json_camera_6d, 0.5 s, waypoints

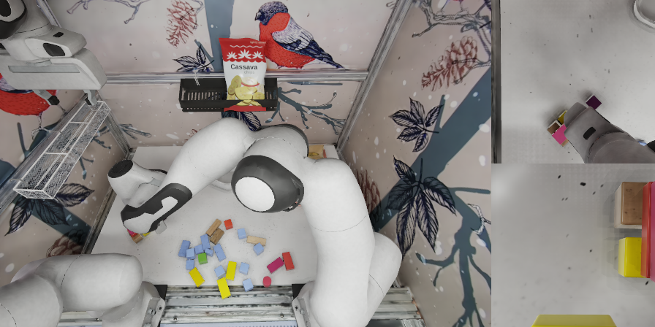R -346 204 817, -1 67 74, -71 -52 47, 24. L -413 -151 527, 0 67 74, 100 0 -1, 78. Camera 881, 0 -65 -76
{"right": {"position": [-0.346, 0.204, 0.817], "rotation": [-0.705, 0.520, -0.483, -0.710, -0.523, 0.472], "gripper": 0.024}, "left": {"position": [-0.413, -0.151, 0.527], "rotation": [0.007, -0.745, 0.667, 1.000, 0.004, -0.006], "gripper": 0.078}}

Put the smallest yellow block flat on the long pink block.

{"right": {"position": [-0.416, 0.213, 0.830], "rotation": [-0.726, 0.524, -0.446, -0.688, -0.553, 0.470], "gripper": 0.018}, "left": {"position": [-0.413, -0.151, 0.527], "rotation": [0.007, -0.745, 0.667, 1.000, 0.003, -0.007], "gripper": 0.078}}
